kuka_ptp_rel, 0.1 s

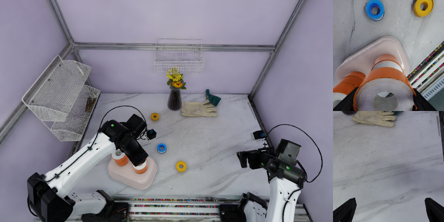R joints -31 39 43 -55 -27 -31, 207 -333 191, 69 12 -71, 17 -99 0, 95. L joints -35 72 69 -75 3 14, 191 162 186, 12 -16 -98, -76 -65 1, 67. Camera -139 36 880, 65 0 -76, 1 -100 0

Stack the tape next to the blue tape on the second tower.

R: GRIP(95.6)
L: PTP_REL {A1 0.01, A2 0.05, A3 0.05, A4 0.05, A5 0.03, A6 0.06}
L: GRIP(55.8)
